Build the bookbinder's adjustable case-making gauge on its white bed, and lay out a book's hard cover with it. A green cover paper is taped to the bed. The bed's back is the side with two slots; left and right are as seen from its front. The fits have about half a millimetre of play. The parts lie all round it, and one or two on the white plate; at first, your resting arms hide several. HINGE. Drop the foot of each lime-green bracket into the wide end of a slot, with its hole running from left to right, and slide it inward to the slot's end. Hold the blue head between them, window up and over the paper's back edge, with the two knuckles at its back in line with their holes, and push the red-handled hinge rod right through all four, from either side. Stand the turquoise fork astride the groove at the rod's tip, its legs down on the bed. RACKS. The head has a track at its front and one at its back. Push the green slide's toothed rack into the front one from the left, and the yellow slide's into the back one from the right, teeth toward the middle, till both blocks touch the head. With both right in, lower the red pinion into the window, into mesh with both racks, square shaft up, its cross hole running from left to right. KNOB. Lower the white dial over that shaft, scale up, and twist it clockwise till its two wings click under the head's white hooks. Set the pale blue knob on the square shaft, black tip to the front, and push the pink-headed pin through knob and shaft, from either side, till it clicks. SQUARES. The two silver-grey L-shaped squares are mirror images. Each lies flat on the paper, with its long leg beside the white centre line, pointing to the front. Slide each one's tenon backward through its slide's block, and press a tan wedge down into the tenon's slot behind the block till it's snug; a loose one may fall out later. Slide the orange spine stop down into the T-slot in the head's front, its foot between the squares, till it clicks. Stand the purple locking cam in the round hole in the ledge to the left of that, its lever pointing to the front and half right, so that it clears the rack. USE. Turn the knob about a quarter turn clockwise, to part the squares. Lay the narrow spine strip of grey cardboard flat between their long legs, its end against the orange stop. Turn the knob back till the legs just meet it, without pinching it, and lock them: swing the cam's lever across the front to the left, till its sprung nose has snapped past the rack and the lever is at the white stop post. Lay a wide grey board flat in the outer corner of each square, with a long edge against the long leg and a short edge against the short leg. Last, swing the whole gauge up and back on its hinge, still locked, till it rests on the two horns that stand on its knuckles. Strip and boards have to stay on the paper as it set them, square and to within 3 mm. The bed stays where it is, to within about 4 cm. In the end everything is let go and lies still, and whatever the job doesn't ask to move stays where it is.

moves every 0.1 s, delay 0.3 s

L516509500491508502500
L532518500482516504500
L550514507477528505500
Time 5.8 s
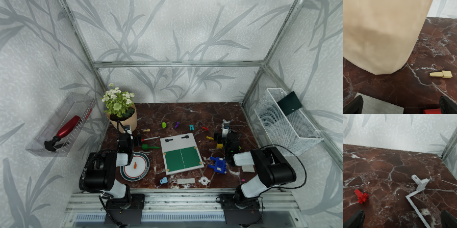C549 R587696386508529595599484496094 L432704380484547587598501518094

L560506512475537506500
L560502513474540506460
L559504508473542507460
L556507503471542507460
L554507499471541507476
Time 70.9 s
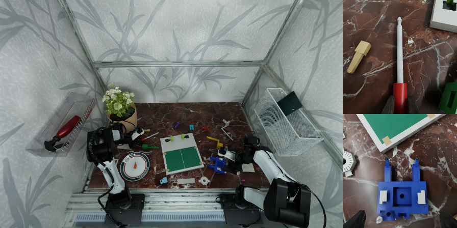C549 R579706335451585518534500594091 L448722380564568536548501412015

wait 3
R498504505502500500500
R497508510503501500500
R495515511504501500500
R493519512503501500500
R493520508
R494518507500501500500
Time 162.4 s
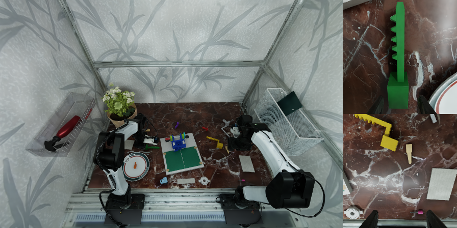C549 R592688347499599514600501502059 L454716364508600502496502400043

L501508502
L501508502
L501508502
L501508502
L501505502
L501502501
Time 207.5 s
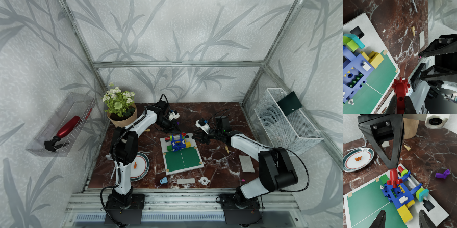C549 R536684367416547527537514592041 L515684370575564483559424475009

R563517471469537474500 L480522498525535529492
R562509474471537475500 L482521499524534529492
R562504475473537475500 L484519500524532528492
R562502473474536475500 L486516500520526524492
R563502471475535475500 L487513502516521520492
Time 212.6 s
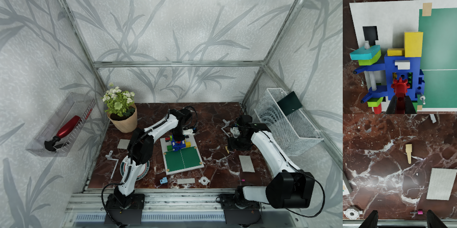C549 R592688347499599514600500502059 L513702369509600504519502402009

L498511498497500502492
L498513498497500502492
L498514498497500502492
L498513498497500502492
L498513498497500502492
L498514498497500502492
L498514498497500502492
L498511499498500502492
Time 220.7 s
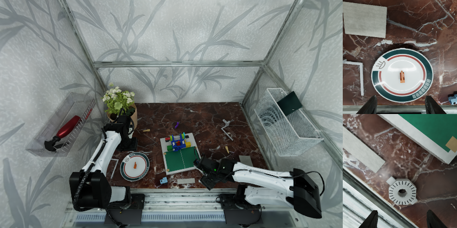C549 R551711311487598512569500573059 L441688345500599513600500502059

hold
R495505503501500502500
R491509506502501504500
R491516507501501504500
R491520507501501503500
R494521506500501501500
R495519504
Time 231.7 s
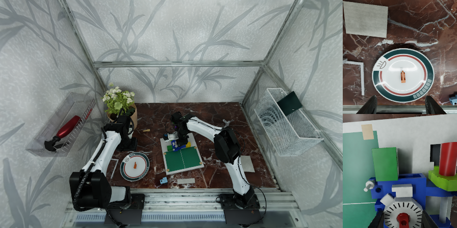C549 R512711368482598497487501599044 L441688345500599513600500502059

R501500502501520500490
R501500502502520500490
R501500502502520500490
R501500502502520500490
R501500502501520500490
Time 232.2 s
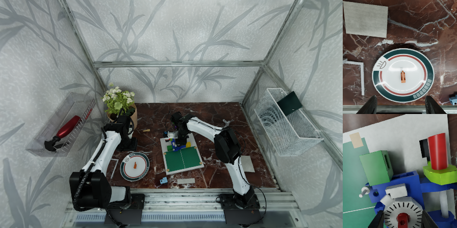C549 R512711369482598499504502600044 L441688345500599513600500502059

R501500502501520500490
R501500502501520500490
R501500501502520500490
R501500501502520500490
R501500502502521500490
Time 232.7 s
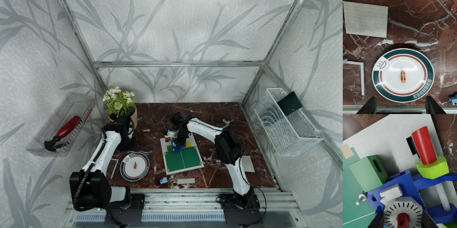C549 R512711369482598502523502597044 L441688345500599513600500502059

R502500502502521500490
R502500502502522500490
R502500501502522500490
R501500501502518499490
R501500500501513499490
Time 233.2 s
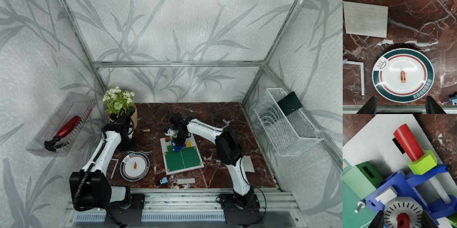C549 R512711369483598506543502590044 L441688345500599513600500502059

R501500500502509499490
R501500500502506500490
R501500500502505500490
R501500500501504500490
R501500500502504500490
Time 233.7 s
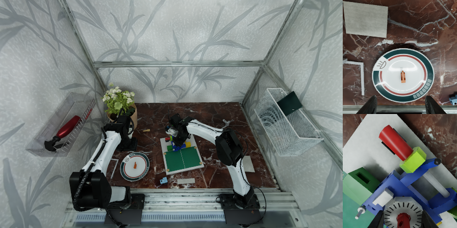C549 R512711369485598508555502583044 L441688345500599513600500502059

R501500500501504500490
R501500500501503500490
hold
hold
hold
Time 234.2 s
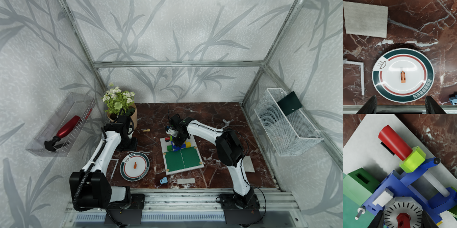C549 R512711369485598510557501582044 L441688345500599513600500502059

hold
R501500500499502500514
R501500500499502500510
R501500500499502500509
R500498501
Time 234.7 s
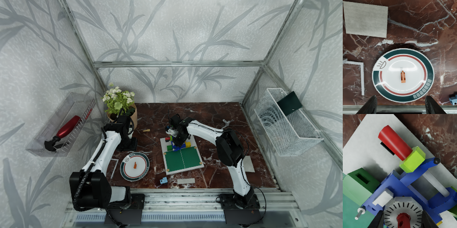C549 R512711369485598510557500582044 L441688345500599513600500502059

R500498501501496499500
R500498501501495499500
R500498501501496499500
R500498501501496500500
R499498501
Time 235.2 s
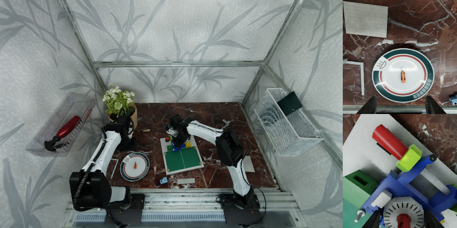C549 R512712368485598510561501579054 L441688345500599513600500502059

R499498501
R499498501
R499498501
R499498501
R499498501
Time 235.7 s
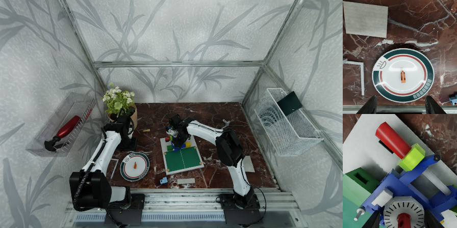C549 R512712368485598510558501581054 L441688345500599513600500502059

R499498501
R499498501
R499498501
R499498501
R499498501
R502495499499501499500 L513504492503509498500
R504491497 L527508484506518497500
R506485496498500498500 L541512471508532495500
R508480494498500498500 L551511465511541493500
R508468495498501499500 L551511464512545492482
R509460496499502500500 L550512465511545492482
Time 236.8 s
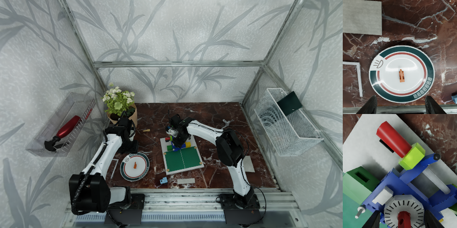C549 R513711368486599509558501581054 L446692340502599514599500489059

R523452495501509501500 L549511468511544492490
R537448493503515502500 L549511469512543492500
R560457488502523502500 L552511470513543490500
R576472483501529501500 L555511471514542489500
R585488478498532499506 L556517473513539489500
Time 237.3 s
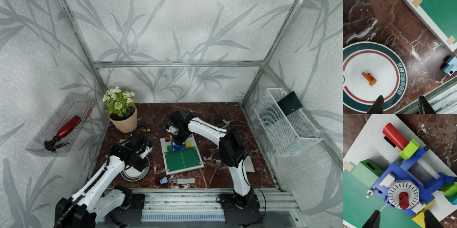C549 R516699367486599510561501579054 L464698324520596519577497436043

R585494476497534498506 L556523474511536489500
R582495477498533498500 L539525484507523492500
R582494476498533498500 L524522493503512495500
R582494474498531498500 L512512501502504497500
R581495473498529498500 L507504500501503497500
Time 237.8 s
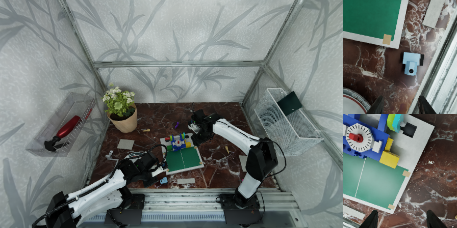C549 R549691359491599513587502550059 L481709310536592514534501406043

R575496473498525498500 L506498500501502497500
R570497475498521498500 L505497500501502497500
R555499480498516499500 L505497499501502497500
R543500484498512499500 L505497500501502497500
R523502488498505499500 L505497499501502497500
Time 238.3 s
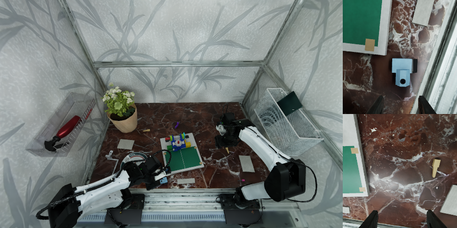C549 R581688351497599516599502512059 L482713310535593513533500406043

R510503490 L505497499501502497500
R502503491 L505498499501502497500
R501503492 L504499499
R501502492 L502500499
R501502493
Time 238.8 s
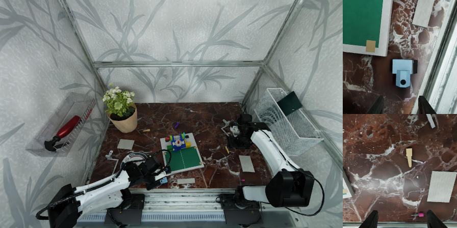C549 R591687349499599516600501501059 L483713310536592513533501406042

R501502494
R501501496
R501501498
hold
hold
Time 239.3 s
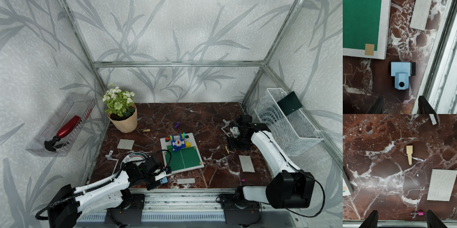C549 R591688347499599515600501502059 L484712310538592513532500405042

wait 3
L505503504501497499500
L510505508503495497500
L513512508502494497500
L513516508502493497500
L510518507502494499500
L508516507502496499500
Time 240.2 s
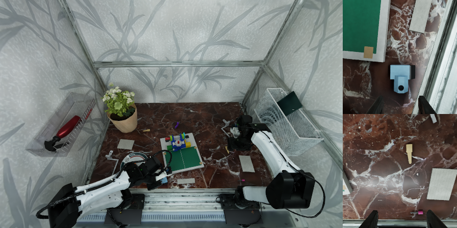C549 R592688347499599514600501502059 L485714310539591514532500405042

L504513506501497501500
L501511504501497502500
L500506504501497502500
L499504503501497501500
L499502504
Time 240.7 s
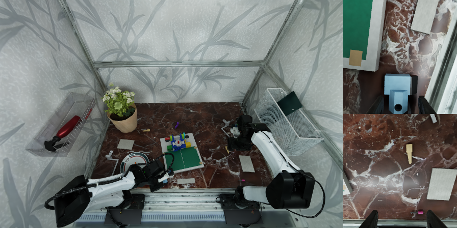C549 R592688347499599514600501502059 L487721310539591513534499406042

L499502504
L499502503
L498502503
L498501503
L498501502
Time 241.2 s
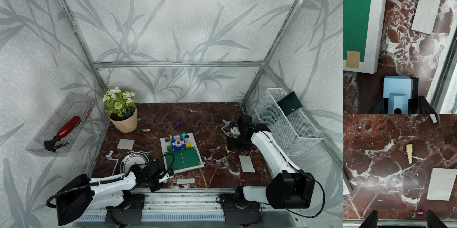C549 R592688347499599514600501502059 L488722310539591514534500406042

hold
hold
hold
hold
hold
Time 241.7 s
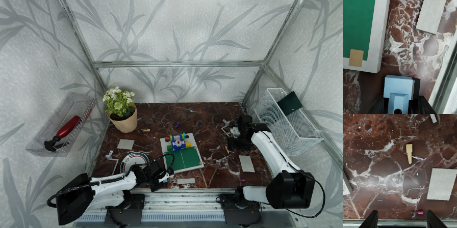C549 R592688347499599514600501502059 L487722311537592515536501407042

L492496495498501503500
L484491491496501506500
L484482491497501505500
L487473494498501502500
L495472499500501499500
L499475501501501497500
L500485499
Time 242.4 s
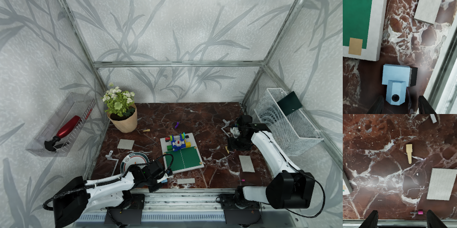C549 R592688347499599514600501502059 L484720309535593514537500407042

L499490498
L500493498
L501493499
L502493499
L503492499
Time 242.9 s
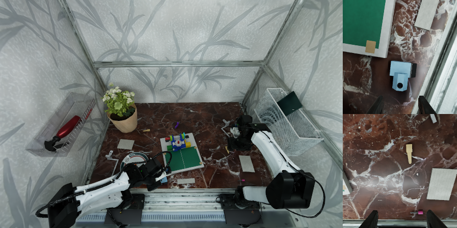C549 R592688347499599514600501502059 L483714310536592516537501407042

L503493499
L502495499
hold
hold
hold
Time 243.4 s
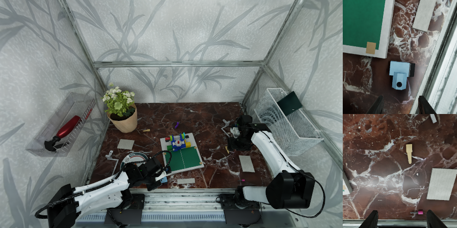C549 R592688347499599514600501502059 L484712310537592515536500407042

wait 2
L506502505502501498500
L512505508504503496500
L514512511504503496500
L513520511503503497500
L508524506501502499500
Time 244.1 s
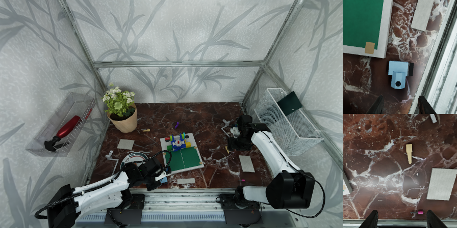C549 R592688347499599514600501502059 L484712310538591514535500406042

L506523502500501500500
L504519499500501500500
L501517497499501501500
L499514497
L499510497
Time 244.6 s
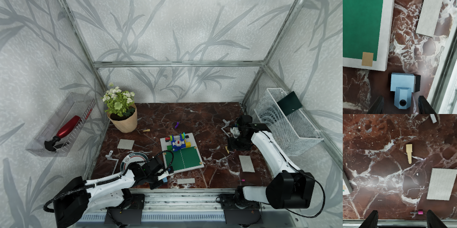C549 R592688347499599514600501502059 L487718312538591514533501406042

L499508497
L498508496
L498508496
L497508496
L498507496
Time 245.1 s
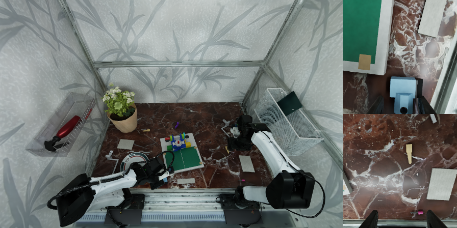C549 R592688347499599514600501502059 L488720313538591514533501406042

L499504498
hold
hold
hold
hold
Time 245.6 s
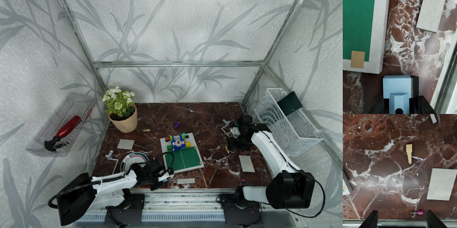C549 R592688347499599514600501502059 L487722311538592513533500405042

hold
L491496495498500503500
L483491491496500506500
L482482491497500505500
L486474494498500503500
L494472500501500499500
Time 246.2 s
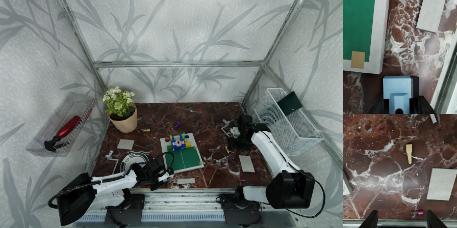C549 R592688347499599514600501502059 L486722311536592512533500405042

L498475503502499498500
L498484502
L498490502
L499492502
L500493502
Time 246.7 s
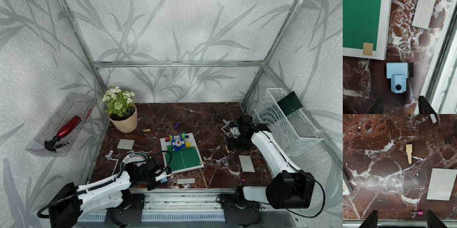C549 R592688347499599514600501502059 L484714310538592514533501406042

L501492502
L501492503
L501493502
L500496501
hold
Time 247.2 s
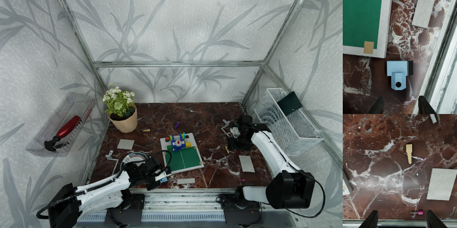C549 R592688347499599514600501502059 L484713310537592514533501406042

hold
hold
hold
hold
L506502506501497498500
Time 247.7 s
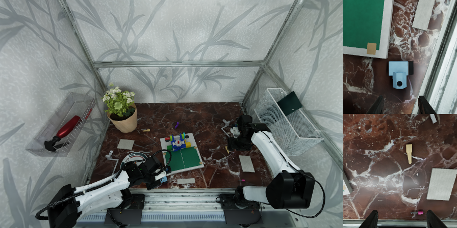C549 R592688347499599514600501502059 L483712310537592514533501406042

L511505510502493496500
L513512511502492495500
L514518510502491496500
L509523505501494499500
L507523502501497500500
L503520501501498501500
L499518500500498502500
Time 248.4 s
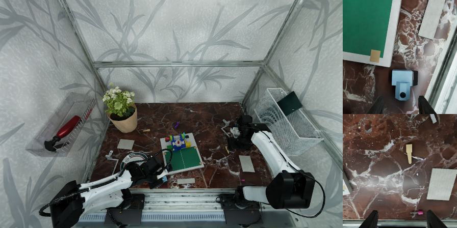C549 R592688347499599514600501502059 L487716312538591516539500408042

L498513500
L498510500
L498508499
L497508499
L496508498
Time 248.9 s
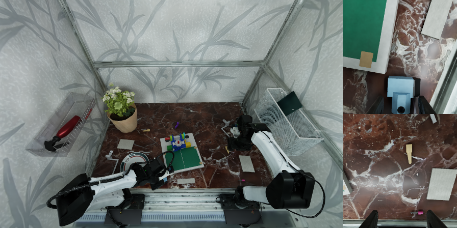C549 R592688347499599514600501502059 L488720312537591516539500408042

L495508498
L496507499
L498504500
hold
hold
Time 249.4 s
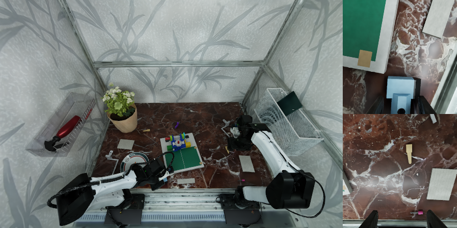C549 R592688347499599514600501502059 L487721312537592516540500408042

hold
hold
L500500499500501500460
L500500499500501500460
L500500499500501500479
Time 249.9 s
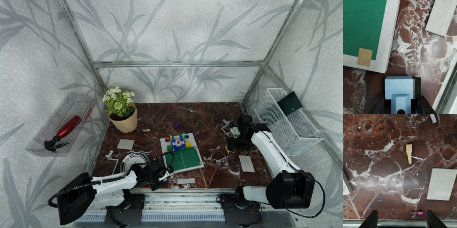C549 R592688347499599514600501502059 L487722312536592517541501409042

L500500500500501500480
L500500500500500500480
L500500500500500500480
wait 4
R480496502500500506500 L499492497499503500490
R460492504499499511500 L498485494499506501490
R434485509500494519500 L510459516508509489490
R416479514501490525500 L525435539517512475490
R408475516502487530471 L530421566528510463490
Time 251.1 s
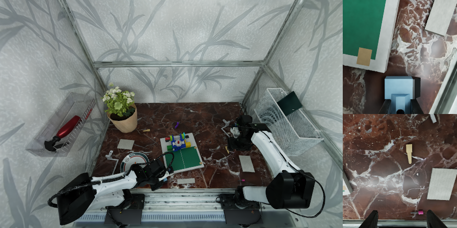C549 R590688347498599514600501502059 L486722312536592516540501408021

R406474516502485532471 L531417578536511458490
R406472517502484534484 L526425578537510459490
R405470518503483534500 L521429575537510461490
R405468518503483534500 L515446563529508469490
R405467517503483534500 L512455555524507475490
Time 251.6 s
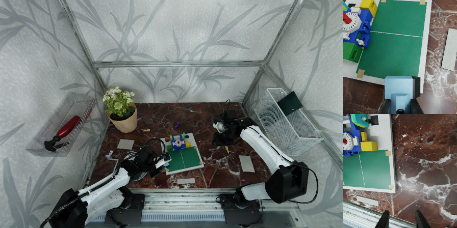C549 R558681353466593513593531521031 L491700335565566538541512410021

R406469518503485532500 L510464542518505482490
R407471518504486530500 L508470535513504487490
R415484514504488524500 L507472524510503491490
R423495510503490519500 L505477516507502494490
R446505503501493512500 L503482508505502496490
